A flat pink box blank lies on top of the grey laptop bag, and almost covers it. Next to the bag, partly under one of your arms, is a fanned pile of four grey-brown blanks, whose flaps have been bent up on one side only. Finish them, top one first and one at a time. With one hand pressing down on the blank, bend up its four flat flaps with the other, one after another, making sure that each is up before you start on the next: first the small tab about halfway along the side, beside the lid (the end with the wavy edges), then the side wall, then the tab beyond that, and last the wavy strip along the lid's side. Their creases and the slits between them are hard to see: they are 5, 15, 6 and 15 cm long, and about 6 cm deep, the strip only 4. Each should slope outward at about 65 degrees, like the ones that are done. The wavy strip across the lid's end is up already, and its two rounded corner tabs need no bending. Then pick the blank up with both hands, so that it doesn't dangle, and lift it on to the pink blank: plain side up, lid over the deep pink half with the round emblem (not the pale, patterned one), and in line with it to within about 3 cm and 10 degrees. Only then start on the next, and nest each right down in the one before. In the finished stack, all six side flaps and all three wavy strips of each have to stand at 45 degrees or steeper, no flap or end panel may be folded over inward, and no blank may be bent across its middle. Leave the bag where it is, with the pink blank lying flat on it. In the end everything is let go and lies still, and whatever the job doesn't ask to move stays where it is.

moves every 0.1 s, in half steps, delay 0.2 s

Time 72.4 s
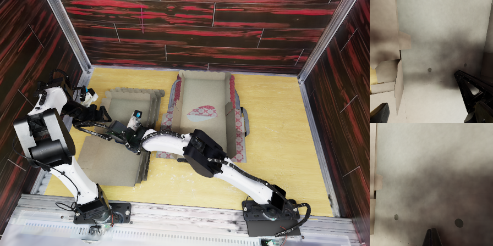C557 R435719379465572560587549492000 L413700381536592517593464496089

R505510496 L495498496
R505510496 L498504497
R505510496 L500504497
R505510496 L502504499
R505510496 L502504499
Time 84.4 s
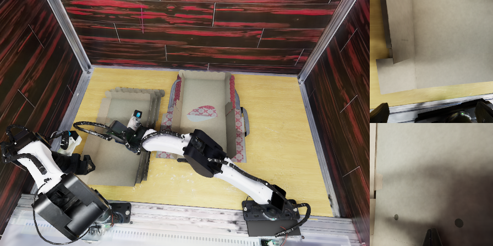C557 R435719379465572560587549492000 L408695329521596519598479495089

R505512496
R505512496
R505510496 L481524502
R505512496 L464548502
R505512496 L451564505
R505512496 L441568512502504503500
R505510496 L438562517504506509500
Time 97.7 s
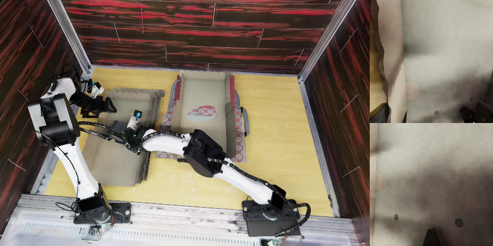C557 R435719379465572560587549492000 L413709399540590515591459498089

R505510496 L497456502508500504500
R505512496 L498456504510502503500
R505510496 L498460504508502501500
R505510496 L499474506506500501500
R505510496 L501492502
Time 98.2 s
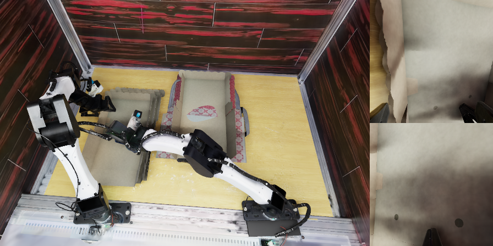C557 R435719379465572560587549492000 L413704399539591517592461497089

R505510496 L502504499
R505510496 L500506497
R505512496 L502506499
R505510496 L502506499
R505510496 L502506499
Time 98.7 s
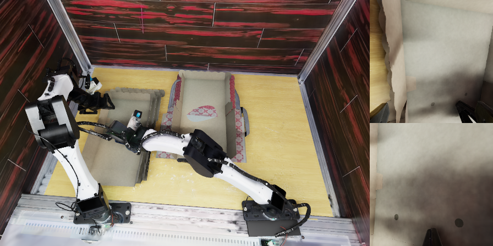C557 R435719379465572560587549492000 L413703399539591518592461497089

R505510496 L500506500
R505510496 L500506500
R505512496 L500506500
R505510496 L500506500
R505510496 L502506499
R503504500 L476496485502500503460
R500498503499498498500 L451486472503500508460
R499492506500498500500 L432476461505498514469
R498478504502500503500 L432474441508498514490
R497462502504500505500 L449478423508500514495
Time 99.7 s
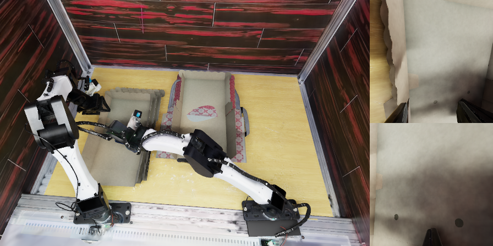C557 R435719379465573559587548492000 L409703397538591518592462498046

R496448501506500508500 L466490416506504511500
R496450501506500508500 L474502419506504511500
R496450501505500506500 L475510428506504511500
R497450502506500505500 L480512437506504511500
R496450501506500505500 L481508452506504511500
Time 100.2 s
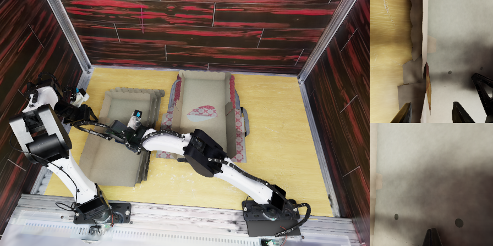C557 R435719379465572559587549492000 L403703379535592519593464499041

R497450502506500505500 L483502475507504510500
R497450502506500505500 L488506484507502510500
R497452502506500505500 L493510488506502508500
R495452504505500506500 L493514485503502508500
R490454507507502510500 L493510488503500508500
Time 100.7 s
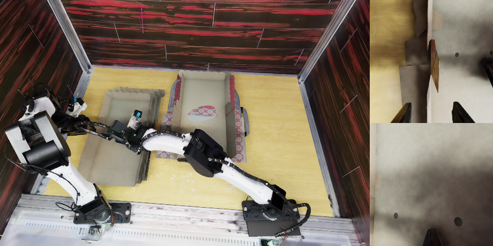C557 R435719378466574558588547492000 L402706372534592520594466497041

R489456511509502511500 L490508490503500508500
R485456514510504513500 L491508489503500508500
R485456517510504513500 L490508490503500508500
R483458518508504514500 L491508489503500508500
R485460519508504514500 L491502494503500508500
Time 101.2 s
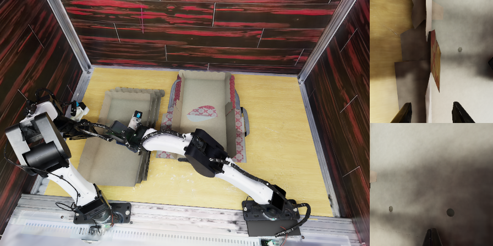C557 R437719376467575557589545492000 L403709370534592520594466497041

R486464518509504511500 L490498497503500508500
R489472516507504510500 L487494500503500508500
R493482510505502506500 L489494499502500506500
R499494506 L490494497502500506500
L490494497
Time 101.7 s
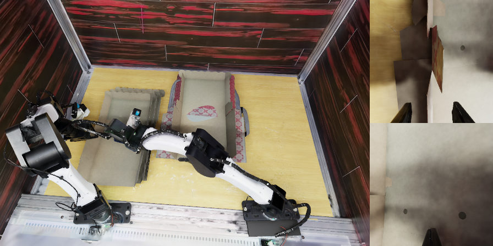C557 R434714378463571560586550493000 L403710370533592520594467496041

R503506500 L492494496
R504510499 L495498496
R505510496
R505510496
R505510496
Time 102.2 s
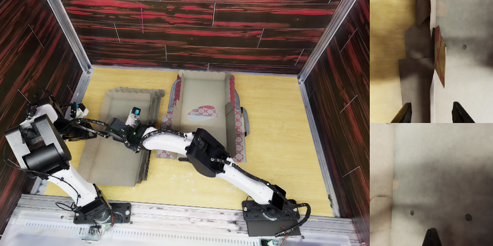C557 R434713378462570561586551494000 L402709369531593521595469496041

R503510498
R502506499
hold
hold
R506474495498500497527 L497498500500498500460
R511444491495498496527 L494496499500496500460
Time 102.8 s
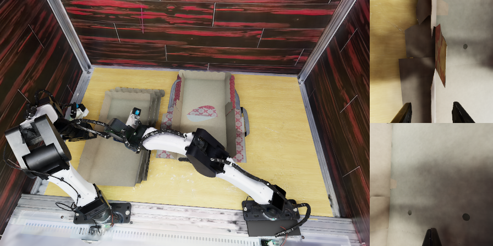C557 R434714378463570561586551494000 L402710369531593521595469496041

R511430489495498496519 L493496500500496500482
R517406482494498499500 L490498500
R523402475492496499500 L490498500
R539430462484492492500 L491498502
R548458454476490488500 L491498502
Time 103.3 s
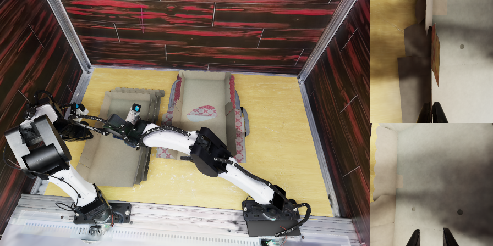C557 R437703377465572559587548493026 L402709369532592521595468496002

R556492445472490483500 L477496503
R559520442470490480500 L466496501
R554534449473490481500 L460494503
R535530463477494487500 L474498505
R527522469481494492500 L492504506
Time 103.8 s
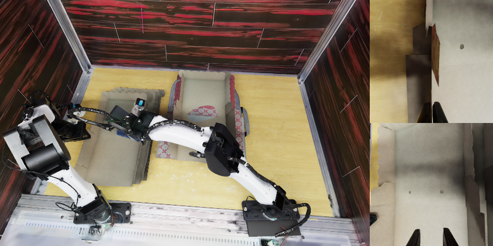C557 R446695369467581549591541493026 L397708369529593523595470499001

R525514473484496492500 L502506503496504495500
R526510475485496494500 L504506505496504495500
R523506477486496495500 L504506502496504495500
R521506479486498495500 L504506502496504495500
R520508480488498494500 L506506501
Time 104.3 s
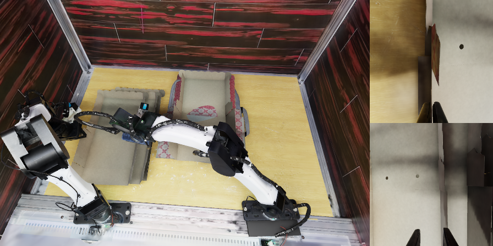C557 R451697364470585543593536493026 L395708370529593524596471498001

R519510483488498494500 L507502500
R521512481488498494500 L506500498
R516510485489498496500 L506500498
R511508489490498497500 L507500500
R507506492493498498500 L506500501
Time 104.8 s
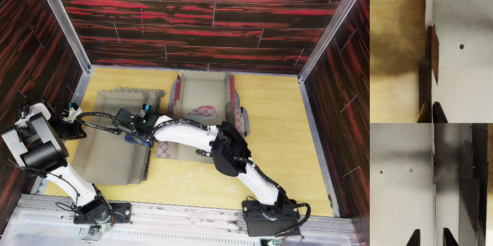C557 R453698362472588539594534492026 L395708370530593522595470498001

R507508492493500498500 L503500500
R507508492493500498500
R507508492493500498500
R505506494
R505504496
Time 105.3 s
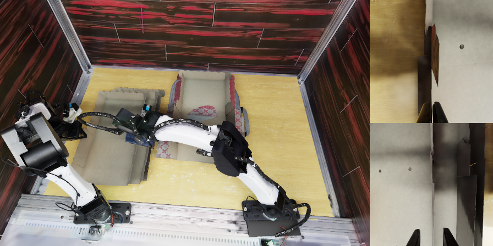C557 R454698361472588538594533492026 L396709369530593521595469498002

hold
hold
hold
hold
hold
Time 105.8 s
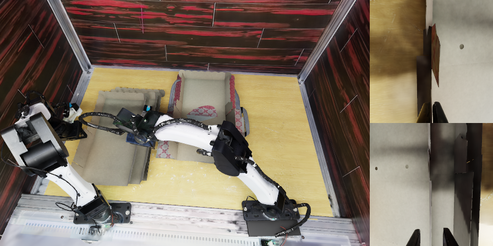C557 R455699361472589536594533492026 L396709369531593521595469498002

R494516512501498502500
R490530523
R490532523
R484540522
R481552515
R480560513501494494500
R483562511501494494500
R483560511501496494500
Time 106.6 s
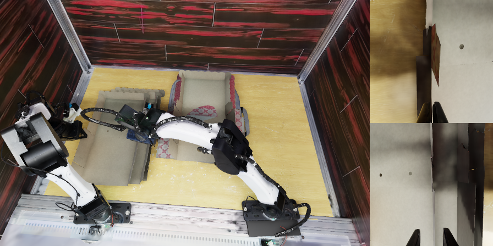C557 R454699364470588537593536491026 L396709369531593522595469498002

R483550511
R481550512
R483552513
R483554513499496496500
R483548513
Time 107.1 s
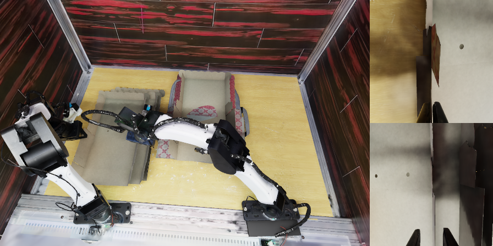C557 R453704365471588537593535491026 L396709369531593522595469498002

R483540511
R483534508
R485532507
R485532507
R486532505
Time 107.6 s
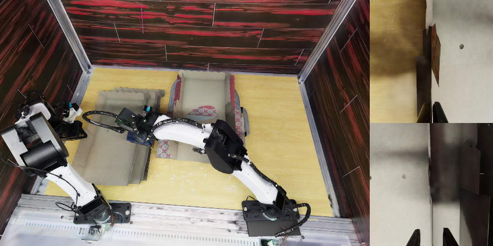C557 R452706366471589536593534491026 L396709369531593522595469498002

R486532505
R491530504
R494520502
R496504501
R497494502
R497492502
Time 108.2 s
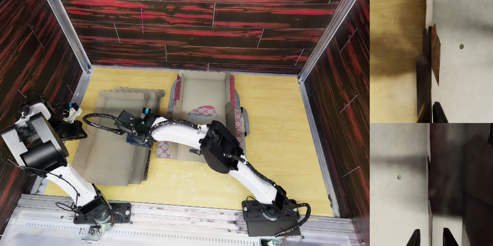C557 R451711367472589535594532493026 L396709369531593522595469498002

R500496500
hold
hold
hold
R503498498500500500474
R508498497500502500474
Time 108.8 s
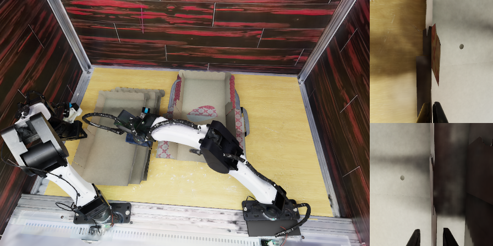C557 R450710367471589536594533493026 L396709369531593522595469498002

R508498497500502500490
R506498495
R506474495 L502480499
R506450495 L502458499
R524412499 L518420504
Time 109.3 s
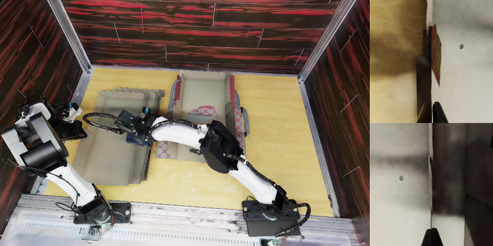C557 R450710367471589536594534492002 L396708370531593522595469498002

R544378504 L536394505
R562356505 L556374505
R571342504 L565364503
R552378498 L545404496
R530428490 L526448488
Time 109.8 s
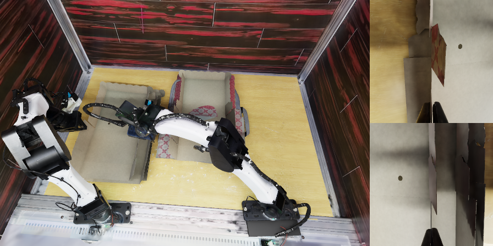C557 R457694370472589537594533491002 L402690373532592522595468496002

R516472485 L513486480494496499499
R512494486496498495499 L507496482
R508492491 L503494488
R507490492 L503494488
R505490494 L500494490
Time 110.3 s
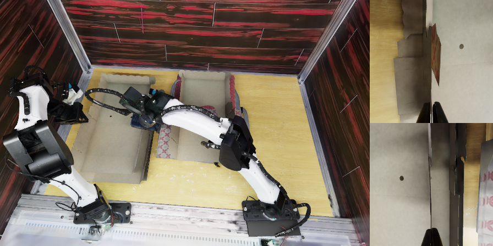C557 R460686370471589536594534491002 L405685373532592522595468497002

R505488496 L500496493
R503488498 L498500494
R503488500 L496502498
R501488502 L496504501
R500488503 L494502502
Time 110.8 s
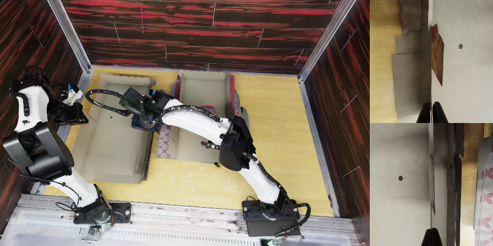C557 R461686369472589535594532492002 L406683371532592521595467498002

R500488503 L495502504
R500490503 L497502502
R501494502 L497502502
R501496502
hold
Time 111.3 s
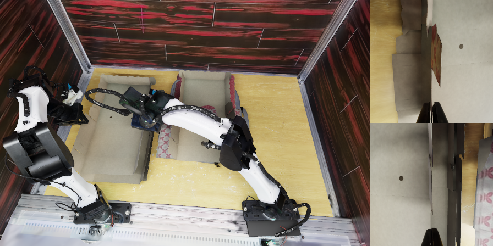C557 R460685369471589536594534491002 L406684371532592521595468498002

R501504502
R501504502
R501504502
R501506502
R501506502
R501506502
R503506500
R503506500
R524472505 L524468505
R547440509 L547434509
R573418513 L571414514
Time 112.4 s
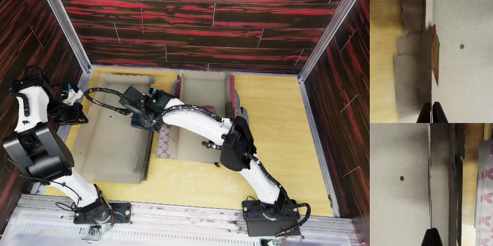C557 R461684369471589537594534491002 L406684372531592522595468497002

R585404513 L584406514
R590420512 L587426509
R589452508496494498499 L588446503498496497500
R571488504494492495499 L572468498493494498500
R566506505492492493499 L570480499493494498500
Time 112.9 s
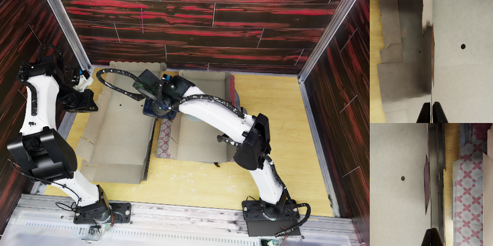C557 R477667373472587540593535489002 L423669377531592524595470493002

R567512509494492495499 L572484503494494499500
R570506512494492499499 L574486509496494501500
R572498518498494501499 L577486514
R571496521500494503499 L576488517
R571502521 L577496522
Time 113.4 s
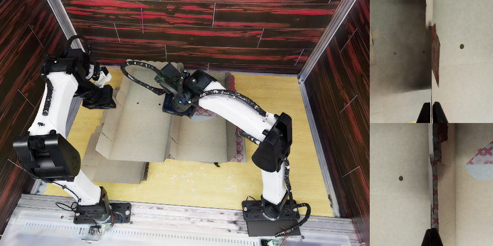C557 R493668375476590537595529489002 L439667378532592521595468495002

R573508523 L578502523498496504500
R574510524497496502499 L579504528
R572508525 L579506528
R571508524498496501499 L578506526
R573508523 L579504525500498503499
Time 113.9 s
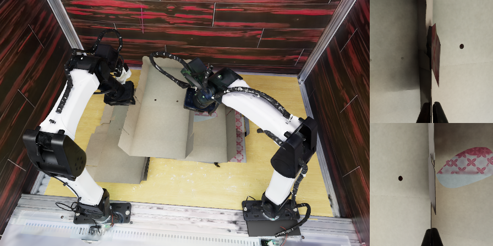C557 R511668378478590537595528489002 L457667382531593521595469495002

R573508523 L579504525
R573508523498496504499 L579506525
R573510523497496502499 L579506525499498506499
R566510520 L574506524499498506499
R544510514 L552506518499496506499
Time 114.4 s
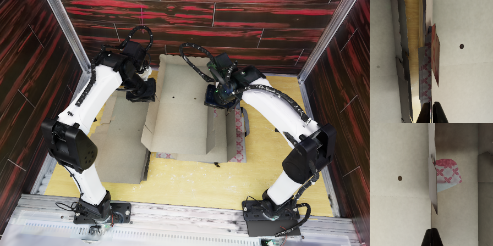C557 R528669382480591537596526488002 L475667385531593521595470494002

R533510510496496505499 L540508512496496505499
R524510509496496505499 L533506510496498505499
R526510508496496505499 L533506513496498505499
R523508507496496508499 L529510511496498505499
R516508505496496508499 L522512509496498505499
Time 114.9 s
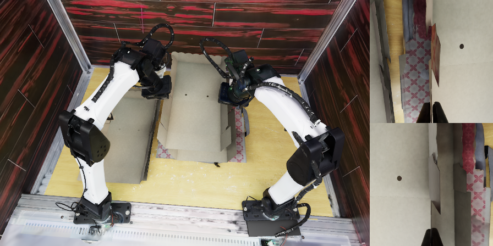C557 R539669384483591538597523488002 L486667388530593522595470493002

R509506506496496508499 L515510506496498505499
R505506504496496508499 L512510506496498505499
R505506504496496508499 L512510506496498505499
R507508502496496508499 L513512507496498505499
R507508502496498508499 L515512506496498505500
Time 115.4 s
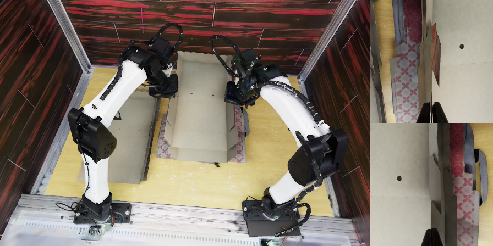C557 R543670386483591538597523488002 L490667389530593522595470494002

R501506502496498508499 L508512504496498505499
R496506501496496508499 L501512504496498505499
R490506500496496508499 L497512502496498505500
R490506500496498508499 L497512502496498505500
R490506500496498508499 L495512504
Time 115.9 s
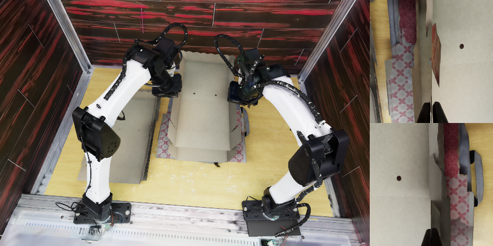C557 R545670386483591538597522488002 L493667390530593522595471494002

R490504500496498508499 L495512504
R490506500496498508499 L497512502
R490506500498498507499 L497510502
R493504500498498504499 L498506501
R494504502
R495500504
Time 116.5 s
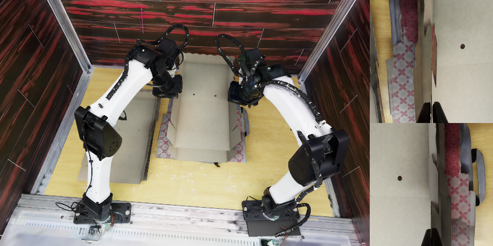C557 R545670385481591536596525488002 L492669389527594520596473494001

R495500504 L502498503
R495500504 L502498503
R498500504 L502498503
R498500504 L502498503
R498500504 L502498503
R497500502 L502498503
L502498503
L504498502
L504498502
R500526503 L507520502502500506500
R500554503 L508544504503500513500
R500574500 L508566501501500514500
R501570494499500498499 L506576501501500514500
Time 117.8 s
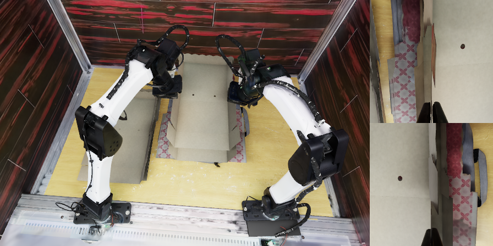C557 R545673387480591537596525489002 L492670390526594521597475495001

R500542497 L505558504503500510500
R500526500 L501540504508500507500
R500522497 L501530502507500502500
R500524493 L500528497
R500514493 L499508496507500500500
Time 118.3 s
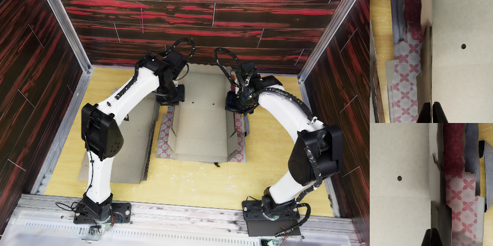C557 R545685386481592534596525488002 L493684389519596519598482495001

R501506494506500501499 L499496496506500495500
R502504493506500505499 L495490494508500491500
R503506490506500508499 L494490492506500488500
R503502490504500509499 L494488492505500486500
R503500490504500515499 L492486493505500484500
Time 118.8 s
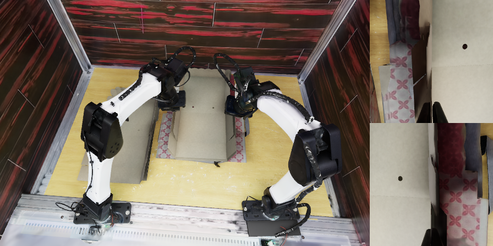C557 R545690385480591535596526488002 L493689389520596519598480495001

R501500489503500518499 L492488493503500480500
R501498489504500515499 L494486492502502483500
R499496488503500510499 L495482494503502488500
R500494490 L498480494504502492500
R500492490 L498480494504502495500
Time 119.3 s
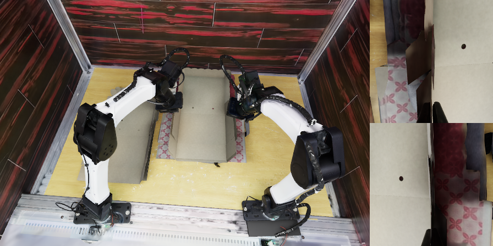C557 R546691385473589536594533488002 L492690389527594519596473495001

R500492490 L498480494
R500492490 L498480494
R501492492 L496482495
R500494493 L496484495
R499498496 L498492497
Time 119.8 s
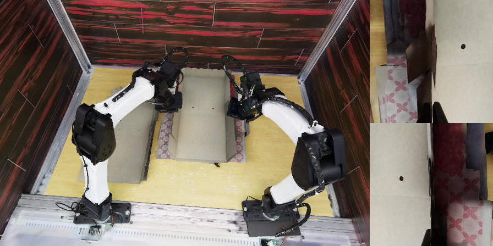C557 R546691385472589537593534488002 L492689388528594520596472495001

R500504497
R502506496
R502506496
R500506497
R502504499
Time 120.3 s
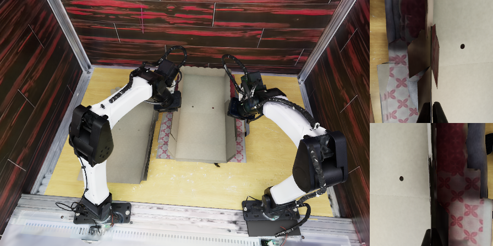C557 R546690384472588538593535489002 L492688388529593521596471495002

R502504499
R502504499
R502504499
R502504499
R502504499499500498514 L500500500500500500514
R502504499499500498511 L502500499500500500509
R502504499499500498508 L500502500500500500506
L499502496
L498504494
L498504494
L498504494
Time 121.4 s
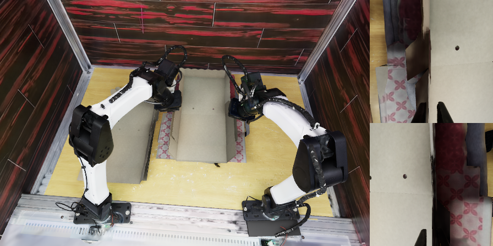C557 R546690384472589537593534488012 L492688389530593522595470494010

R508482494 L490482490
R513462485 L483462485
R524432472 L476428478
R529398465 L469394479
R523406477508500501500 L475408487
R513436485506498501500 L480442487
R504476489 L487484487
